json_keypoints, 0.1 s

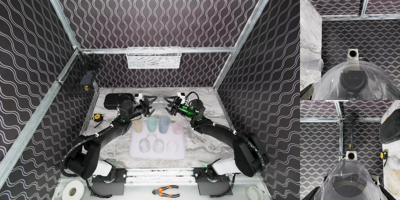R 346 -34 289, 49 87 2, 2 2 -100, 68. L 344 29 284, 50 -87 -1, 0 -1 100, 94. Camera -123 58 881, 63 0 -77, -1 -100 -1
{"right": {"points": [286.4, -137.9, 285.9, 344.7, -34.3, 332.9, 346.6, -32.9, 244.7]}, "left": {"points": [284.1, 133.5, 284.8, 343.7, 28.8, 340.7, 343.3, 29.7, 227.0]}}

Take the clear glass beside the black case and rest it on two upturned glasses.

{"right": {"points": [276.2, -151.8, 285.8, 333.6, -46.5, 328.1, 334.7, -47.0, 243.9]}, "left": {"points": [267.0, 162.3, 281.8, 323.5, 55.5, 336.9, 323.3, 57.4, 223.0]}}
